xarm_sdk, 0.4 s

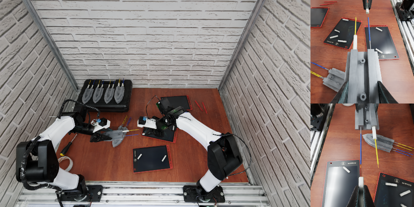R 258 -19 175, -5 69 -72, 100 7 0, 5. L 257 184 155, 5 -81 -58, -100 -8 1, 42. Camera -134 -58 910, 63 0 -78, 0 -100 1
right.set_servo_cartesian([257.8, -18.6, 174.8, -179.7, -43.9, 93.6])
right.set_gripper_position(49)
left.set_servo_cartesian([256.8, 183.8, 155.3, 178.7, -54.7, -84.6])
left.set_gripper_position(381)

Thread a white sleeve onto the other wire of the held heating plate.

right.set_servo_cartesian([254.9, -17.6, 177.8, -178.8, -44.4, 93.4])
right.set_gripper_position(0)
left.set_servo_cartesian([256.8, 183.6, 155.5, 178.8, -54.7, -84.6])
left.set_gripper_position(0)
